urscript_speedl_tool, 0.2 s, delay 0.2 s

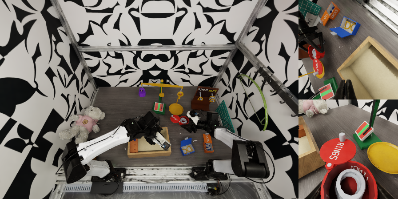R 243 781 424, -80 42 43, 49 3 87, 66. L 72 697 286, 62 78 12, -56 54 -62, 0. Camera 903, 0 78 62, 100 0 0

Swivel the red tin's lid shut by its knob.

speedl(in_tool([0.011, -0.119, 0.020, 0.61, 0.04, -0.22]), a=5) # right
rq_move(97) # right
speedl(in_tool([0.052, 0.002, 0.036, -0.25, -0.03, 0.62]), a=5) # left
rq_move(255) # left
